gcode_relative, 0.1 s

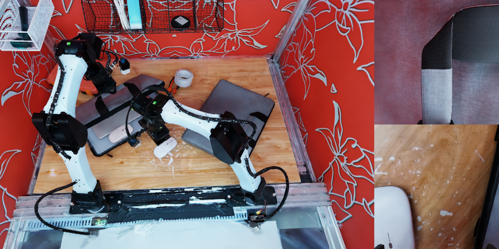R 247 81 91, 4 21 -98, 77 61 17, 79. L 395 231 209, 13 -18 -97, -84 -55 -1, 18. Camera -155 -31 916, 48 -3 -88, -5 -100 1

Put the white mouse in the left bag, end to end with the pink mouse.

T1 G91 G1 X4.5 Y-6.3 Z0.8 A-0.4 B0.6 C-0.5 S82.3
T2 G91 G1 X0.0 Y0.0 Z0.0 A0.0 B0.0 C0.0 S0.0
